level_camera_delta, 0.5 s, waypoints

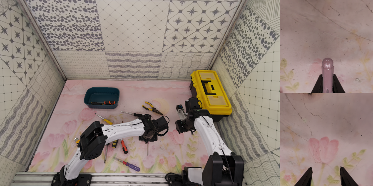R 255 789 376, -6 97 22, 97 0 25, 50. L 60 848 343, 5 97 22, 100 -4 -4, 17. Camera 902, 1 78 63, 100 -1 0

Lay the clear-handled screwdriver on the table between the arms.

R500500500500500500501 L493539502501498506484
